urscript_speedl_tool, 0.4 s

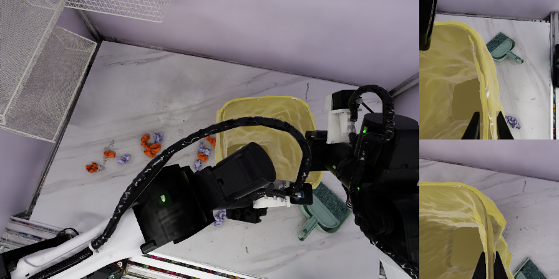R 219 471 135, -9 77 63, 100 7 6, 5. L 112 472 19, 66 75 3, -5 8 -100, 13. Camera 770, 0 97 26, 100 0 0

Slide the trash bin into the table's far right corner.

speedl(in_tool([-0.007, 0.005, 0.005, 0.00, -0.02, -0.02]), a=5) # right
rq_move(255) # right
speedl(in_tool([0.025, -0.007, -0.008, 0.05, 0.10, 0.05]), a=5) # left
rq_move(159) # left
